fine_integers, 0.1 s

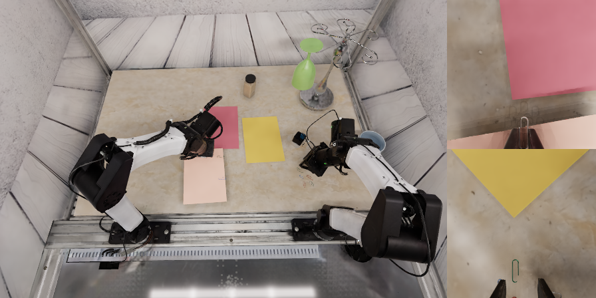R 223 -270 57, 27 33 -90, 77 -64 -1, 29. L 291 100 44, 35 -4 -93, -11 -99 0, 7. Camera -122 9 825, 47 1 -88, -1 -100 -2
22325,-27011,5670,-26225,-12186,-5809,2853,29055,9955,4420,30655,-1732,5637,660

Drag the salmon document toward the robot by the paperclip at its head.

22324,-26999,5677,-26225,-12178,-5802,2910,28492,6577,4782,30572,-2242,5804,180
